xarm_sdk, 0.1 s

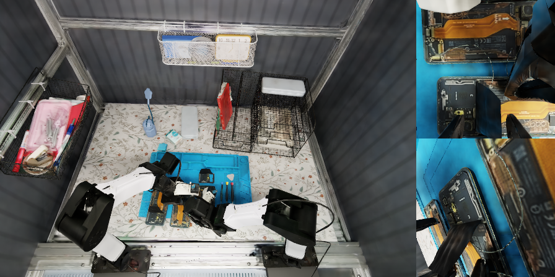R 184 72 27, 44 50 -75, -41 -63 -66, 0. L 221 101 50, -5 -40 -91, -99 10 1, 42. Camera -95 23 932, 57 -4 -82, -3 -100 3
right.set_servo_cartesian([183.8, 71.6, 26.6, -138.5, -4.0, -36.7])
right.set_gripper_position(0)
left.set_servo_cartesian([221.4, 100.6, 49.6, 179.4, -24.0, -95.6])
left.set_gripper_position(407)

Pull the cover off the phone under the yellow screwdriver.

right.set_servo_cartesian([184.9, 72.6, 28.5, -138.1, -4.3, -37.0])
left.set_servo_cartesian([220.5, 99.6, 50.5, 179.2, -24.6, -95.7])
left.set_gripper_position(410)
